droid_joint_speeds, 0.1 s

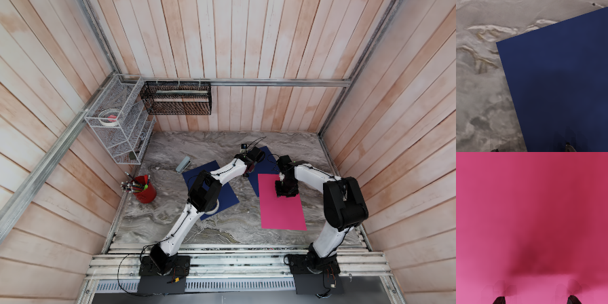R joints 14 103 64 -51 0 17, 299 -232 25, -1 -1 -100, -6 -100 1, 43. L joints -42 148 126 -41 -27 -39, 491 -38 17, 60 8 -79, 6 -100 -5, 43. Camera -115 51 892, 63 -1 -78, -1 -100 0

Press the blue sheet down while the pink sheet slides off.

[0.00, 0.00, 0.00, 0.00, 0.00, 0.00, 0.55, -0.01, 0.02, -0.03, 0.05, 0.00, -0.01, 0.55]
